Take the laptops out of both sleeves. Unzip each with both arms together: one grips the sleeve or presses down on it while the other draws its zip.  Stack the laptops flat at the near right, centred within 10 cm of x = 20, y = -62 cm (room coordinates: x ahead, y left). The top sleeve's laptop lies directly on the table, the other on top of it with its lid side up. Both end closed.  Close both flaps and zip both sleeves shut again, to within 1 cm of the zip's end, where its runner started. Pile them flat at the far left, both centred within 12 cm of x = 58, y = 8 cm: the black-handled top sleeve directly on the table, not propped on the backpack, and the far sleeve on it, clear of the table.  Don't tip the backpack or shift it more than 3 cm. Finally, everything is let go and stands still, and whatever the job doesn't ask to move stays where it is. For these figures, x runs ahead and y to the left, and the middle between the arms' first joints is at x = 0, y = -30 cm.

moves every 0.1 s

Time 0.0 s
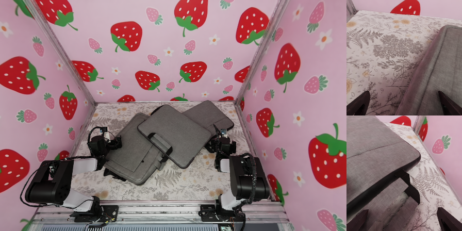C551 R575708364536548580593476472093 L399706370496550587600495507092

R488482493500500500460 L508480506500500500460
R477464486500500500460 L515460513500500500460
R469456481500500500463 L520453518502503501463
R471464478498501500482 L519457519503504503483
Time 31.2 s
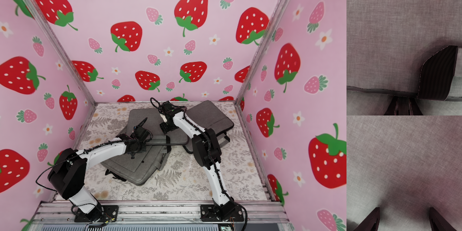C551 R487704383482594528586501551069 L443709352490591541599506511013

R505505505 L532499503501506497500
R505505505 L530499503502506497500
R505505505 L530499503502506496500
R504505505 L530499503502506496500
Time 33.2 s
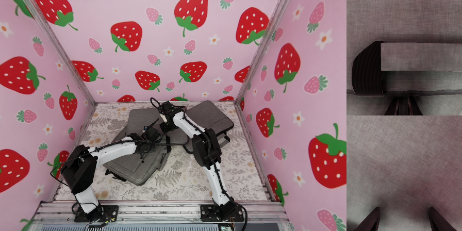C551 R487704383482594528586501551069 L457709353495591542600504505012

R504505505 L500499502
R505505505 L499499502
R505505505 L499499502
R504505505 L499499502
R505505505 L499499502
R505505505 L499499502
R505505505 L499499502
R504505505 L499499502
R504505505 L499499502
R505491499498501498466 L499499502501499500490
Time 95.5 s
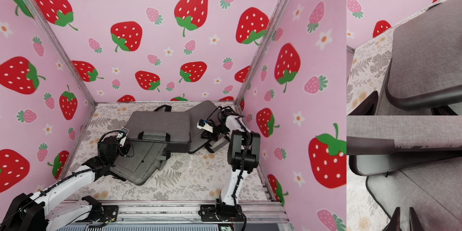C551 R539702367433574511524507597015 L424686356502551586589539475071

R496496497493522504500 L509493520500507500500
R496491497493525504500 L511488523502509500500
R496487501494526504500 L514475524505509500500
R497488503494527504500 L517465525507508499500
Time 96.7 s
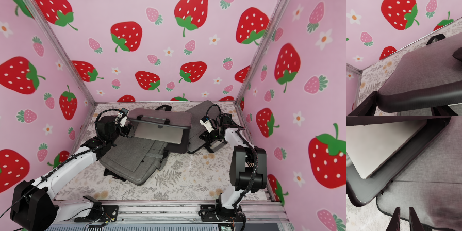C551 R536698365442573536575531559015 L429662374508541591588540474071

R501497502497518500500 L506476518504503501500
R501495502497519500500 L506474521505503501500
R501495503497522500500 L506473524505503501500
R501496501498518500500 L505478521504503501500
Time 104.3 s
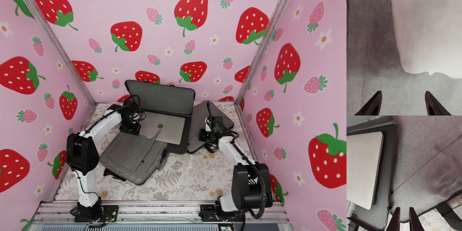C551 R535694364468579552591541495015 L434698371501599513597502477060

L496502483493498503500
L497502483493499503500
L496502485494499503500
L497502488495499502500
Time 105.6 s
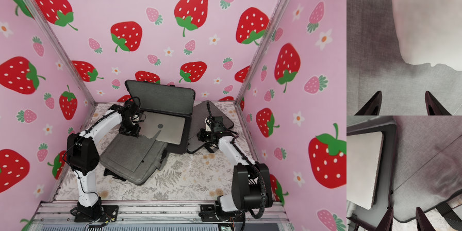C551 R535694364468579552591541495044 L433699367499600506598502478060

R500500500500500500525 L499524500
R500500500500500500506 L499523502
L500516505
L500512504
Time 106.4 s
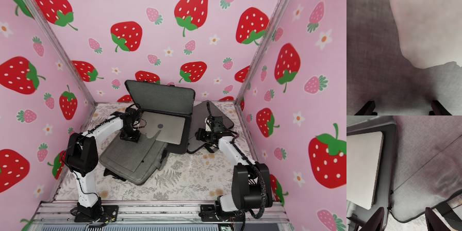C551 R535694364468579552591541495059 L432709363499600505598502479060

L498494478503493499500
L499494477502492499500
L498495475501492500500
L496496472500492501500
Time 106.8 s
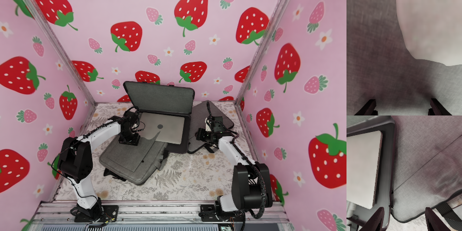C551 R535694364468579552591541495059 L432708357499600508599502486060

L495497470499491501500
L495497470499491501500
L496496474500491500500
L496494476502491500500
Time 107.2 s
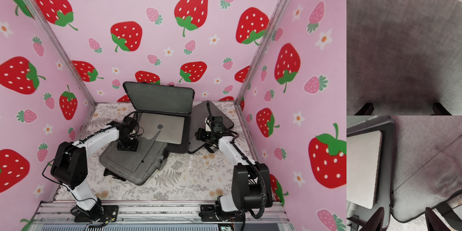C551 R535694364468579552591541495059 L431709347498600504600503493060

R490490495 L498492486503493500500
R480480489 L499492494503496500500
R480478489 L499494500503498500500
R474481493502501499500 L499493503503498500500
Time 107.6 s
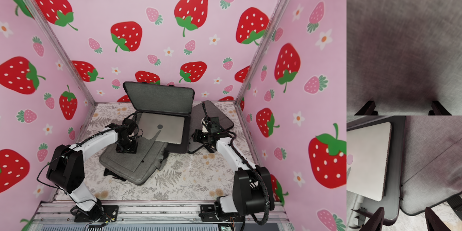C551 R529692360465579550591542497059 L431708344497600505600503497060

R470487499 L499491505503499500500
R468491502501502499500 L499489506
R466492505502503500500 L499476509504499498500
R466493509503505500500 L498464511505499497500
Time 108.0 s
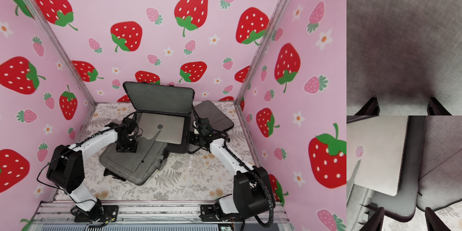C551 R517692357464580548591541500059 L431706346498600506600502497060

R466495510503505499500 L498460509506499496500
R464496512504505500500 L498465508509498493500
R464494515505505500500 L497472507511498490500
R465494516505505501500 L498478509512498488500
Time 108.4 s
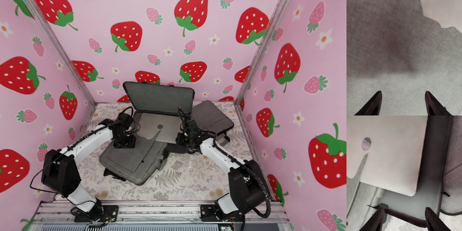C551 R507694355465582546592540500059 L431698348501599512600499499060

R477492516505505501500 L499483513515498486500
R490490516505506501500 L502484519518498483500
R498488516505506501500 L504484525521499482500
R498488515505505501500 L506483529522499482500
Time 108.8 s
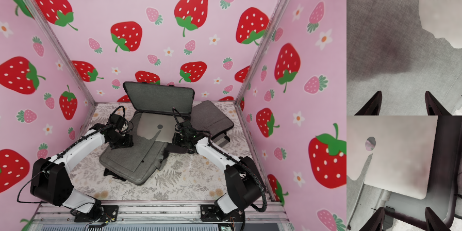C551 R502695356465582546592540498059 L429695350514596525599484503060

R498489514505504501500 L508483528520500484500
R498490513505503500500 L508485526518501487500
R498491511505502500500 L507485524516501489500
R498495507503501500500 L505485522515501490500
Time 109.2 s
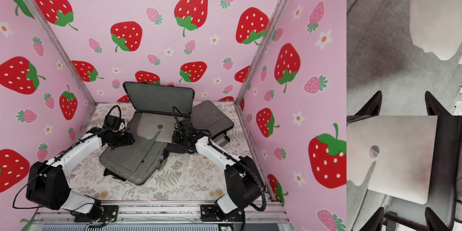C551 R501692359466579550591540498059 L431695355524590536597474502060

R499498503 L504485520515500490500
L503485519514500490500
L504484519514500491500
L503483517512500492500
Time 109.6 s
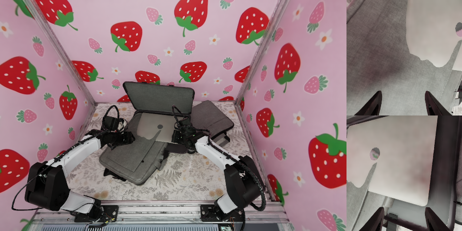C551 R501692360467579551592540497059 L431695359529586542595468501060

L503484513510500494500
L502485509508500495500
L501486508507500496500
L500487507507500497500
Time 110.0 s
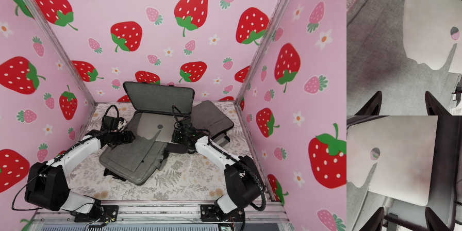C551 R501692360467579551592540497059 L432695360530585544594466500060

L500487506507500497500
L500489505506500497500
L501492504504500498500
L501497503
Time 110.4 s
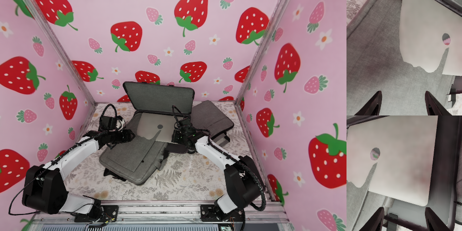C551 R501692360467579551592540497059 L432691361533581549593464498060

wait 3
L499502499
L499502499
L499502499
hold
L499502499
hold
R502505505500504500500 L504506513499503501500
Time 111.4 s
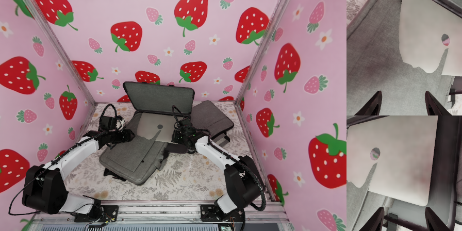C551 R501692360467579551592540497059 L432691362533581549593463498060

R505509510500507500500 L509511526499506501500
R505509510500508500500 L510510528500507501500
R508510514500511500500 L512508534502509501500
R511510517501513500500 L514504538504510501500
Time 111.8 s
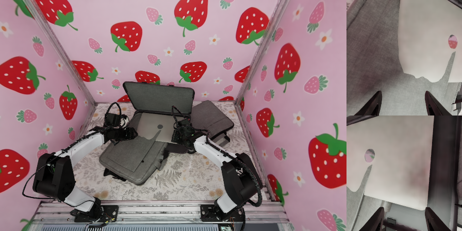C551 R501695361469580551591540492059 L434697369534583544593464495060

R510508516501512500500 L513500535504509501500
R506513513502509500500 L509509522504507501500
R504517510503506500500 L506516509503505501500
R503520508502505500500 L505518506503504500500
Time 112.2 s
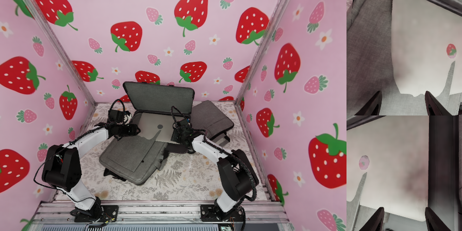C551 R501698365472579554591540488059 L436699375536582545593464490060

R505524504501504500500 L504523504501503501500
R506521501500504499500 L504518503
R506515500500504499500 L505511503
R500510502500504499500 L511506502
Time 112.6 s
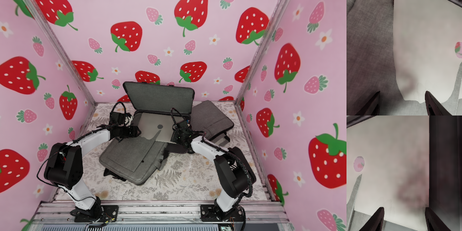C551 R501702366472579555590541488059 L437703375536582545593464489060

R495510502500504499500 L516505501
R490509502499503499500 L520506499
R484509502 L523508498
R488509499 L517507499
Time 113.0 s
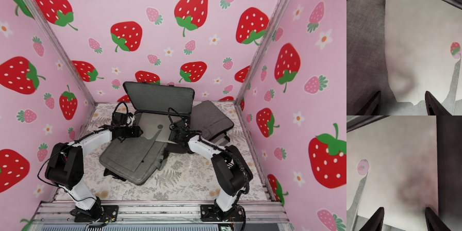C551 R497701367473578557591540488059 L439703376535581546593466488060

R495510497497502500500 L515506499
R502510491497501499500 L515505492499501499500
R505509487497500499500 L515504485499500498500
R506510480497498499500 L516504475499499498500
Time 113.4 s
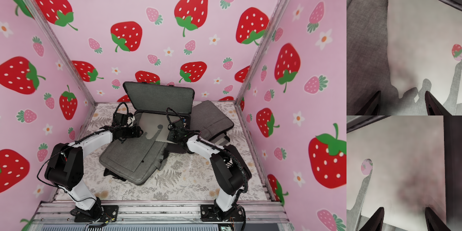C551 R496701367472577557590541488059 L440703375533581549594467491060

R508510473497496499500 L517504464497498498500
R509510467496494499500 L517505457495497498500
R508510468496494499500 L515505459495496499500
R506510473496495499500 L510505469496496499500
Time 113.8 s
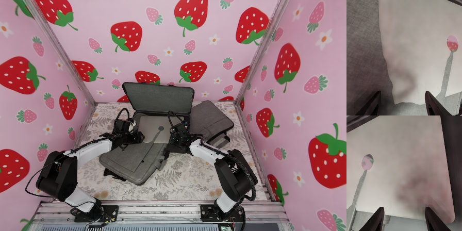C551 R498701361470577556591541492059 L443703365533580550594465493060

R505509476496495499500 L506505475496496500500
R505509479497496499500 L504505478496496501500
R506508480497496498500 L504505479497497501500
R507507481498497498500 L503505480497497501500
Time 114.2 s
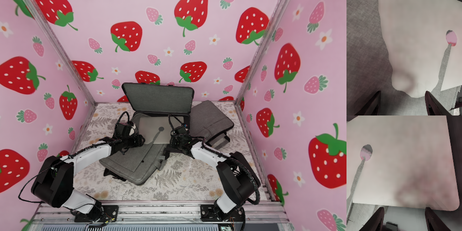C551 R498703357468579553591541495059 L444703360532580551593465496060

R506504485498497499500 L503505482497498501500
R506503485 L502505484497498501500
R506503486499498499500 L502502485498498501500
R507504485 L503498487
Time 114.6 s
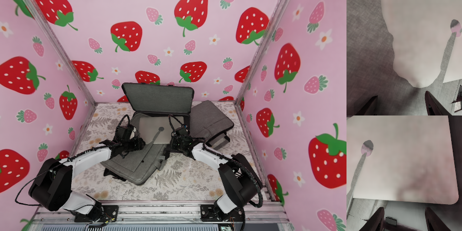C551 R498702355467579552591541496059 L445705356532581549593464499060

R506505486499498499500 L502496490
R506504489 L501497494
R505504490 L500499496
R505503492 L500499497
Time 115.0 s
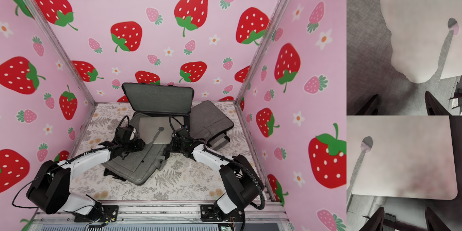C551 R498703354466579552591541497059 L445704354532581549593463499060

R505503492 L500499497
R505504492 L500499497
R504503494 L500499497
R502501497 L500499498
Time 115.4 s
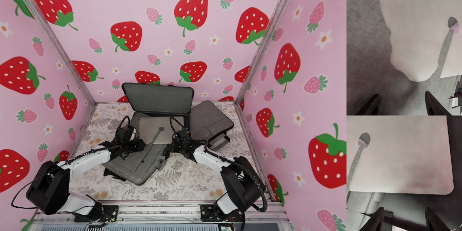C551 R499703352467579551592540497059 L446704354531581549593464499060

hold
hold
hold
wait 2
R503490503 L497488505500499500500
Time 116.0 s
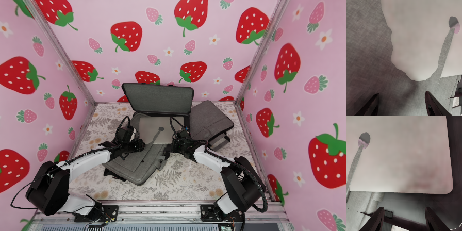C551 R499703352467579551592540498059 L445704353530582549594465500060

R506479506500498500500 L494476511500498499500
R513479516 L488475524501497498500
R518481528501497500500 L483478537502497497500
R517488526 L483490531
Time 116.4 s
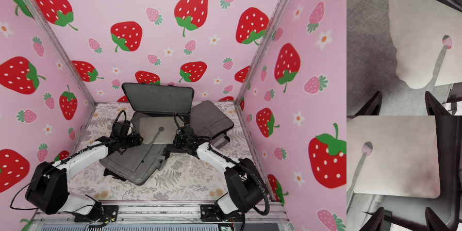C551 R504698356466579551592540499059 L441697360529580553593464504060

R517496526500497499500 L491505521
R518502528499496499500 L499514512498504500500
R513506526499496500500 L502510509499504500500
R507508522 L502504509
